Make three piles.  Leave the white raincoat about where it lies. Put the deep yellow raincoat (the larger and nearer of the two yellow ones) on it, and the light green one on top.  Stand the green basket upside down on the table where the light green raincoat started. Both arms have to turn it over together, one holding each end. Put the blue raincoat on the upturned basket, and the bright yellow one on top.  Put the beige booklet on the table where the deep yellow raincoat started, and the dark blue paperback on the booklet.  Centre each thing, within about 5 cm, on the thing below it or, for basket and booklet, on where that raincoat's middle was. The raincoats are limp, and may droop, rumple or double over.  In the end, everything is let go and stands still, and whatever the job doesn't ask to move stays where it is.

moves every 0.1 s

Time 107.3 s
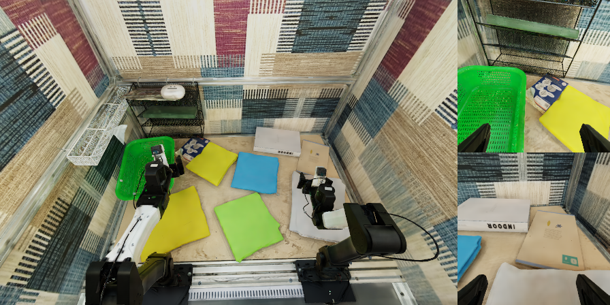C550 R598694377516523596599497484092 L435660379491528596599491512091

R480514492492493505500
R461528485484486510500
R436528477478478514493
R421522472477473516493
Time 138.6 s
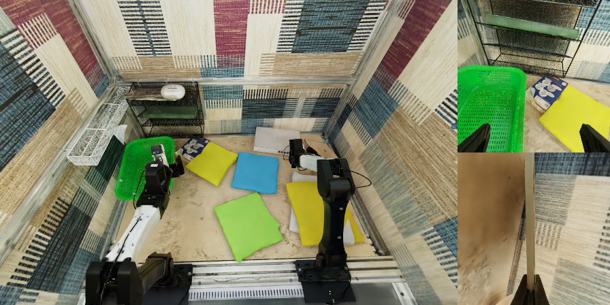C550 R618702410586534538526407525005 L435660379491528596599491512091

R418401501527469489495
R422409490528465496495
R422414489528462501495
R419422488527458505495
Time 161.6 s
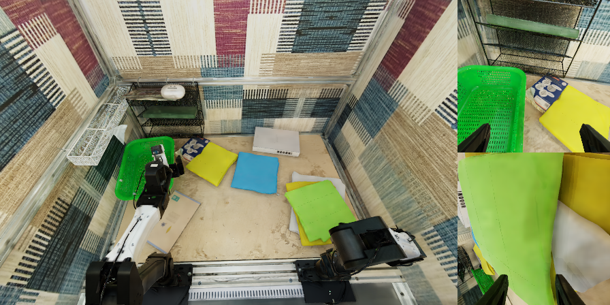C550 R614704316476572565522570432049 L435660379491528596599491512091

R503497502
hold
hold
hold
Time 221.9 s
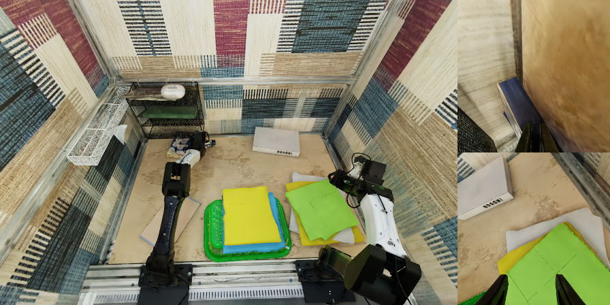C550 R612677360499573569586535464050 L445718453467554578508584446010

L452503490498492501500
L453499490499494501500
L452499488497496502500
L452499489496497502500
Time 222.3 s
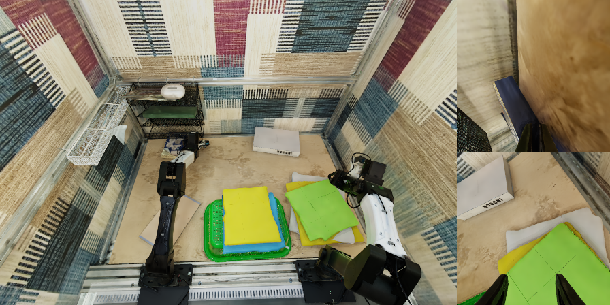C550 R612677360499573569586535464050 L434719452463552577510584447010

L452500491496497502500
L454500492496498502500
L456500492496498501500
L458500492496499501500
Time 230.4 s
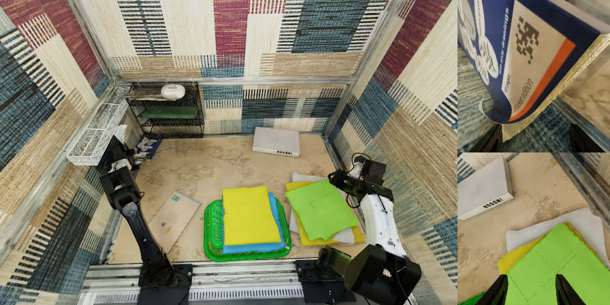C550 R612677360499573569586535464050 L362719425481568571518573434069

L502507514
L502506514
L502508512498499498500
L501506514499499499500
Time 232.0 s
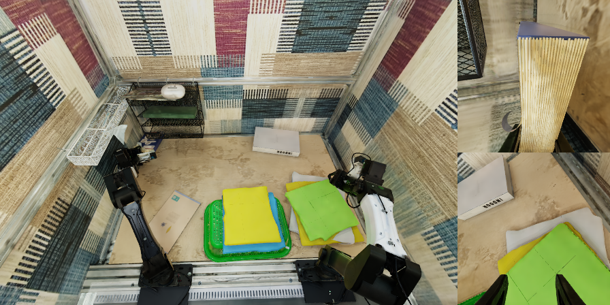C550 R612677360499573569586535464050 L372711437499531595503595469028

L503483500507505501470
L501490498504503500475
L500490498504502500475
L500490498504502500475
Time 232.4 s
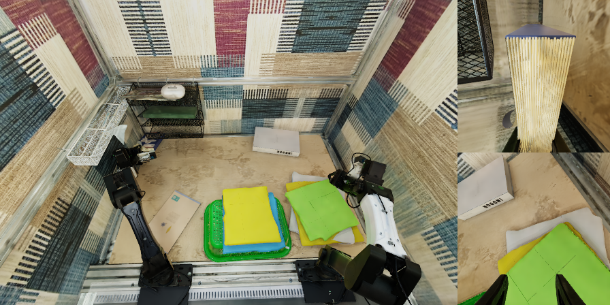C550 R612677360499573569586535464050 L372710437501529596502596471026

L500490498504502500490
L500491498503501500490
L499491499
L499491500
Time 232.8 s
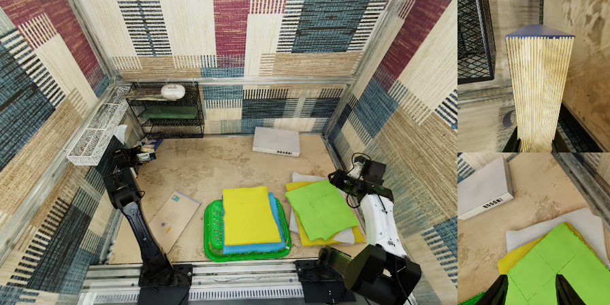C550 R612677360499573569586535464050 L372710436503528596501596472026

L499491500
L499491501
L499492501
L499491501
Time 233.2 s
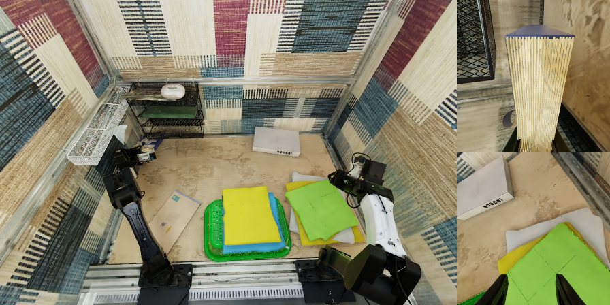C550 R612677360499573569586535464050 L372710436503528596502596472026

L499492501
L499492501
L499492501
L499492501
L499492501
L499493501
L499493501
L499493501
L499493501
L499494501
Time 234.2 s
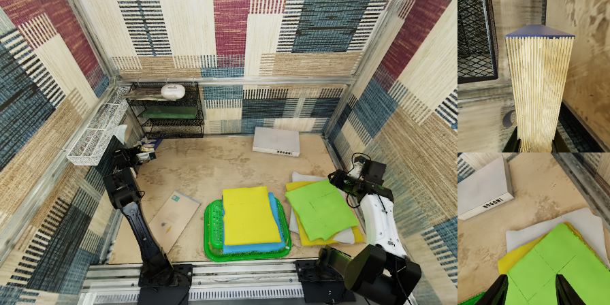C550 R612677360499573569586535464050 L372709436503527596502596473026

L499496500
hold
hold
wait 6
L502493488500494501490
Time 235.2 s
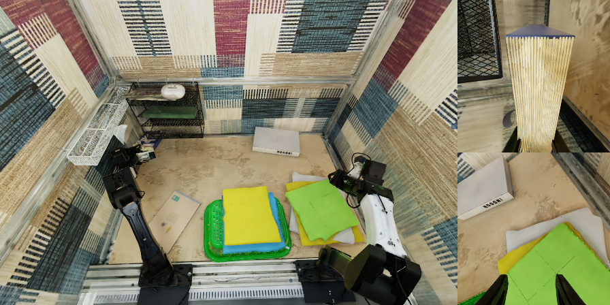C550 R612677360499573569586535464050 L372708436502527596502596473026

L504485476500488501490
L510477466500485501490
L513472466501485501490
L519471464501486502490
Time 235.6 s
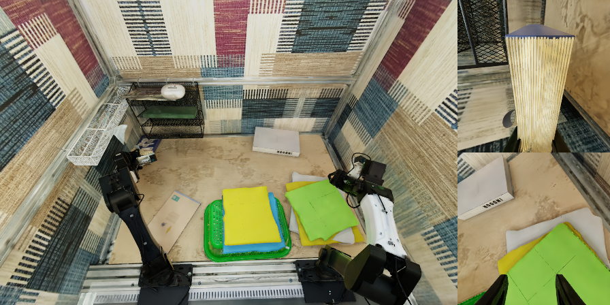C550 R612677360499573569586535464050 L375703422489532594506595469026

L526472461500487501490
L534471456500489501490
L538470454500490501490
L537471451499490501490
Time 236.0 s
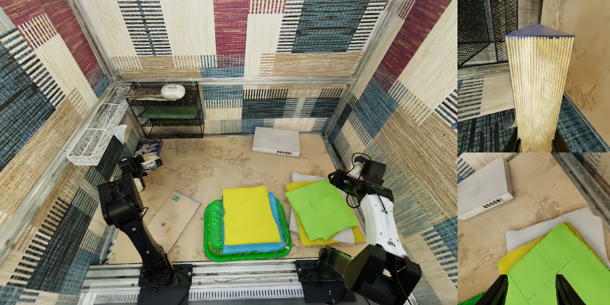C550 R612677360499573569586535464050 L387695405479536591510593465026

L535475450498489500490
L533482446495487499490
L533490443491485497490
L534496440489482497490
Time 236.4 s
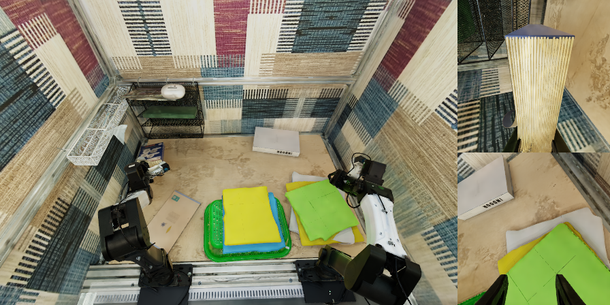C550 R612677360499573569586535464050 L399684387470537588512593465026

L534500438487480497490
L533499437487479497490
L530498436487477497490
L525500434488474497490
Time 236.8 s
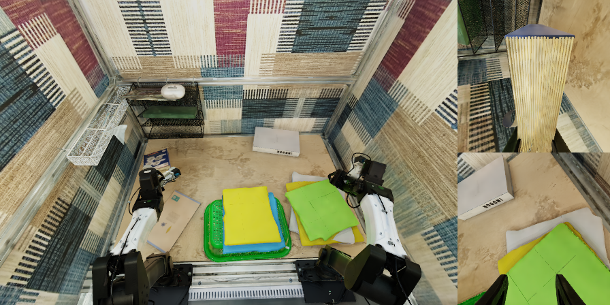C550 R612677360499573569586535464050 L415675369460541582519591464026

L522504432489472497490
L522511436490475498490
L521511442491478499490
L511510452493479501490
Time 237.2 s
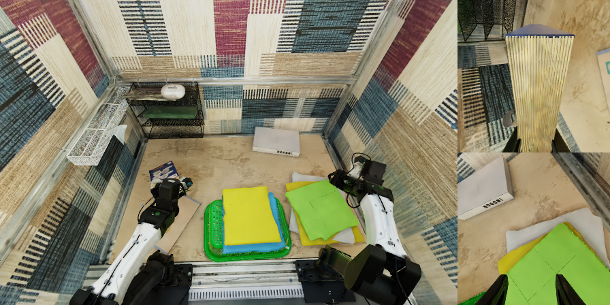C550 R612677360499573569586535464050 L429677352454549574530587460026

L500507459495478502490
L492504464497477503490
L490502465498478505490
L493503467498480506490
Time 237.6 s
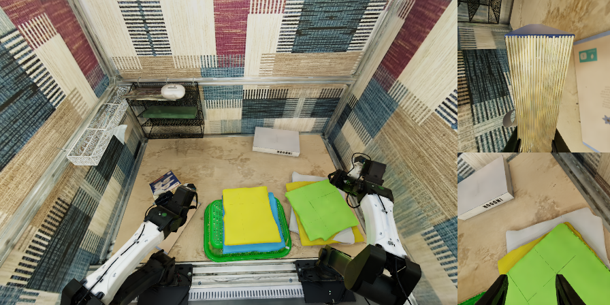C550 R612677360499573569586535464050 L432680342448555566541583463026

L493503466497481507490
L493501469497483509490
L494497471498484511490
L493495472499485512490
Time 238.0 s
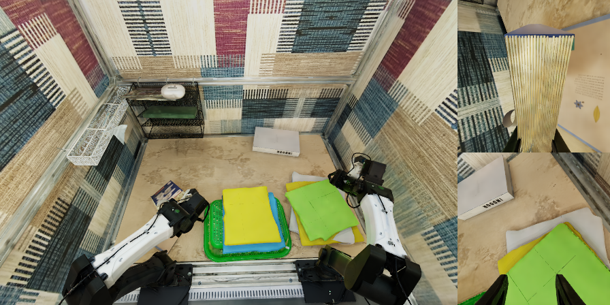C550 R612677360499573569586535464050 L436684335445560558550579465026

L491495473499486513490
L492496476500489514490
L496497479499491514490
L497503482498495515490
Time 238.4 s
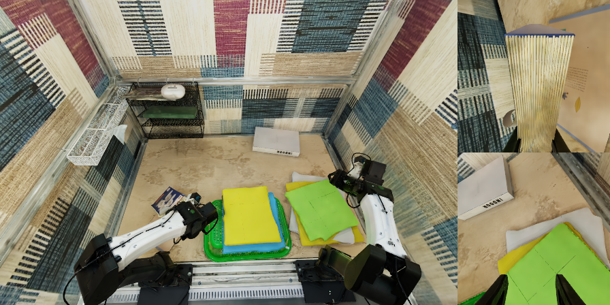C550 R612677360499573569586535464050 L439687329440561552556578472026

L496509484497497515490
L489511485495500518490
L483514485493502522490
L482511486492501520490
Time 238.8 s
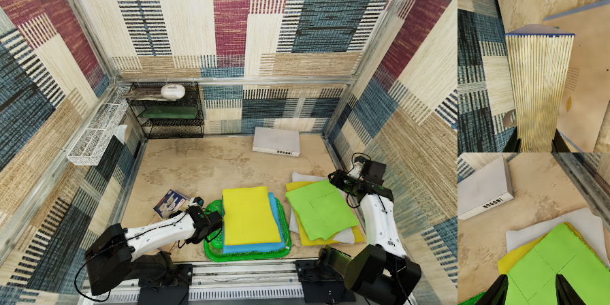C550 R612677360499573569586535464050 L441692326438558552554580476026

L484506488491501518490
L487500490492501515490
L487500490491501515490
L487500490491501515490
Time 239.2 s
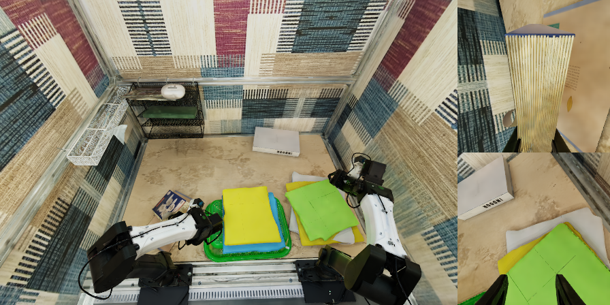C550 R612677360499573569586535464050 L441693326436557552553581476026

L487500490491501515490
L487499490491501514490
L486497490492500512490
L487495491493500510490
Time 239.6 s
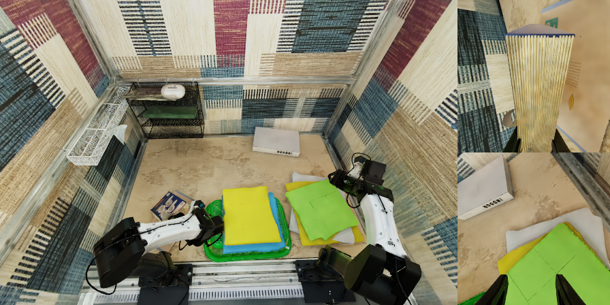C550 R612677360499573569586535464050 L440694325433555551548584473026

L489494493494500508490
L491494495496500507490
L494494498497501506490
L496494500499502505490
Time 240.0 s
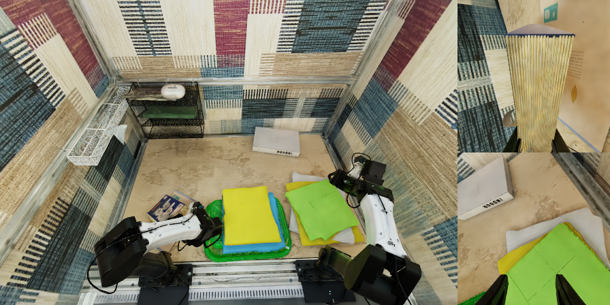C550 R612677360499573569586535464050 L438694323431555547546584470026

L497494501500502504490
L498494503501502503490
L499495503501502502490
L500496504502502501490
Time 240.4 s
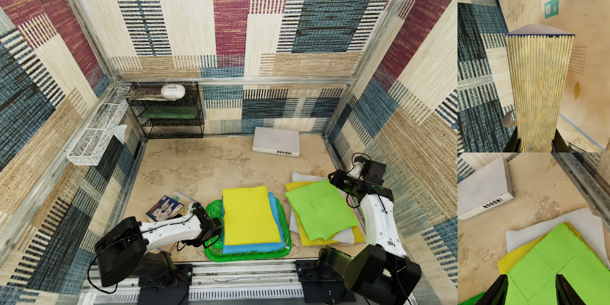C550 R612677360499573569586535464050 L437694322430554546544584468026

L501496504502502501490
L501496504502502501490
L501496504503502501490
L501497504
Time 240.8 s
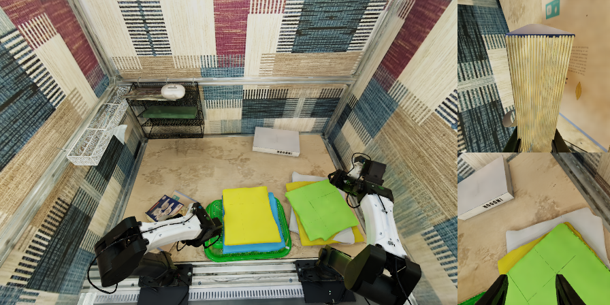C550 R612677360499573569586535464050 L437694323430553548543585468026

L501498503
L501499502
hold
hold
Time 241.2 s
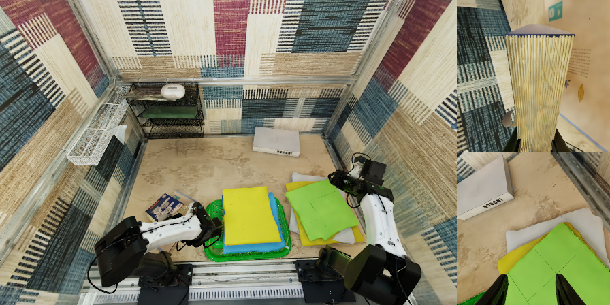C550 R612677360499573569586535464050 L437693323430552549542586469026

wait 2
L507511496496499493508
L513522493493499487500
L517529490490499484500
L518534488489499483500
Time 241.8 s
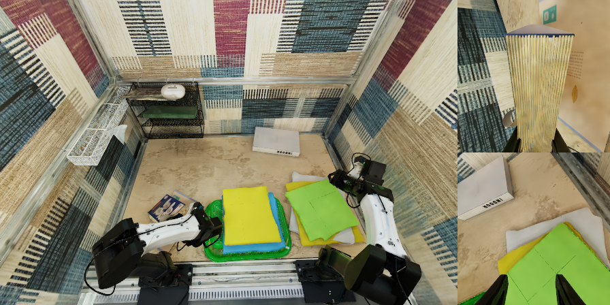C550 R612677360499573569586535464050 L438694323432555549545584469026

L520538486487499482500
L523544484486499480500
L524547483483499480508
L524550480480500480500
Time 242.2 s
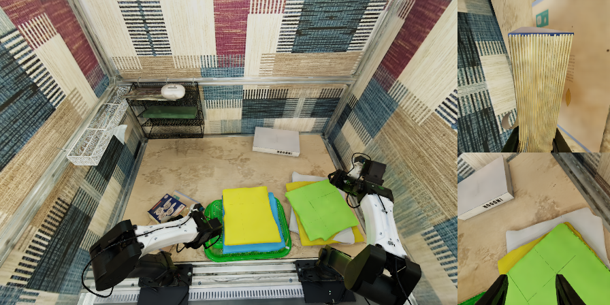C550 R612677360499573569586535464050 L439698323436557551547582467028

L522547479477499479519
L519545477475498478519
L517532481480497477516
L515519488486497479505
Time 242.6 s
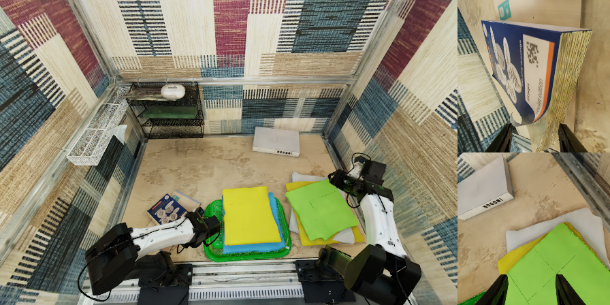C550 R612677360499573569586535464050 L441705319444573540558569457049

L514515491489498483500
L514515492490499487500
L514515492491500490500
L514515493492499490500
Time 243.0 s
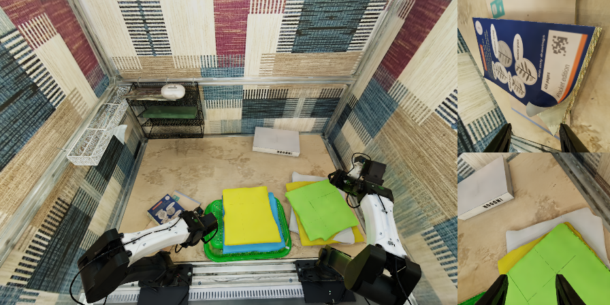C550 R612677360499573569586535464050 L441705319447576537562564455050

L514514494493499491500
L513514494494499491500
L512512495494499492500
L509510495495499493500
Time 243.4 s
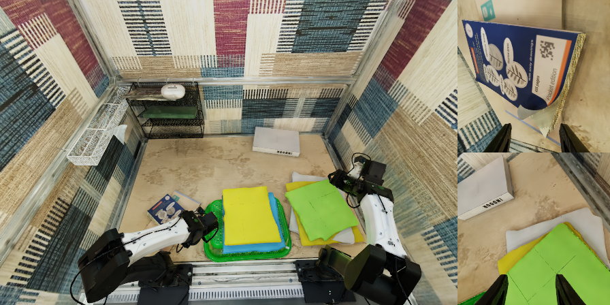C550 R612677360499573569586535464050 L444707318451580535565560453050

L506508495496499496500
L503505496497499498500
L500503497
L499501498
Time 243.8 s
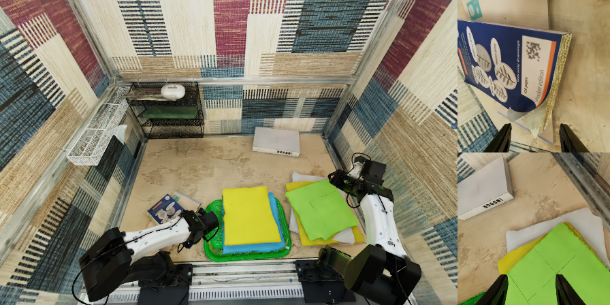C550 R612677360499573569586535464050 L445709317454583532567556452050

hold
hold
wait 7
L496482496494503500500
L494466492488506500500
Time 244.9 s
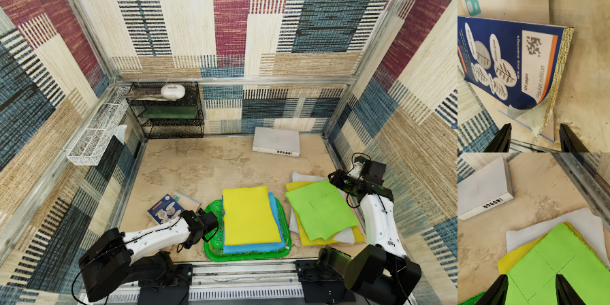C550 R612677360499573569586535464050 L444707316453583530567556450050

L495446508493501490500
L497435524500495481500
L488442532505489480500
L484453533507489482500
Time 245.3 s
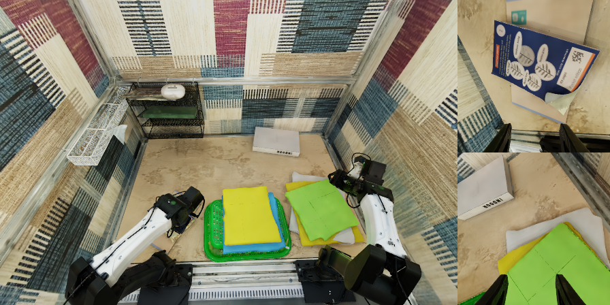C550 R612677360499573569586535464050 L440689324464589528582545464050

L484468526506492487505
L487474524507494489505
L497481518506500492500
L503486515506503494500
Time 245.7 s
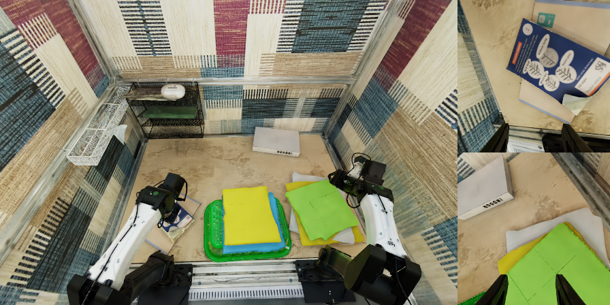C550 R612677360499573569586535464050 L433683328467591525588540474054

L508490512506505495500
L508491512506504495500
L508491512506503496500
L507491512506503496500
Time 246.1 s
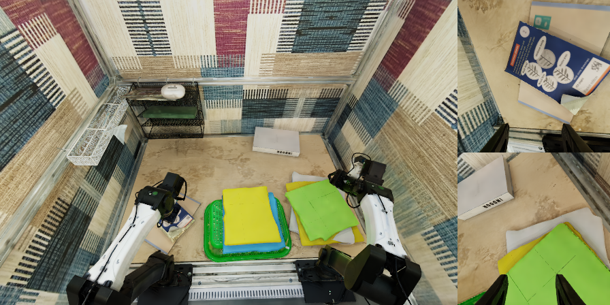C550 R612677360499573569586535464050 L434683329469591526588538472054

L506491511506502497500
L504494508505501497500
L502497505503500499500
L501499502
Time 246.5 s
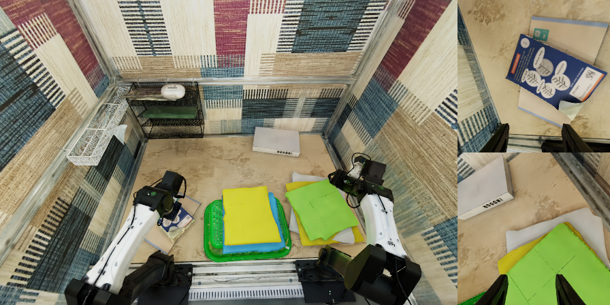C550 R612677360499573569586535464050 L435681331472591531589537473054

hold
hold
hold
hold
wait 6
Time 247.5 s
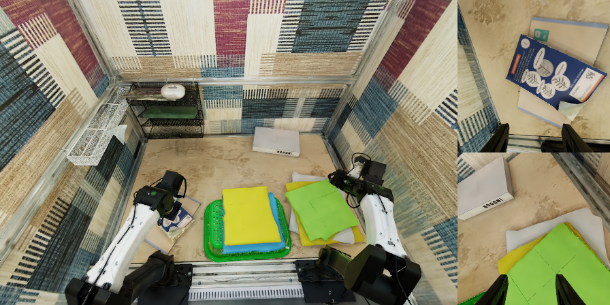C550 R612677360499573569586535464050 L435681331472591531589537473054

hold
hold
hold
hold
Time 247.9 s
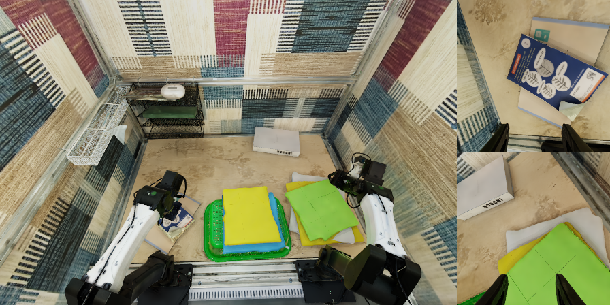C550 R612677360499573569586535464050 L435681331471591531589537474054

done
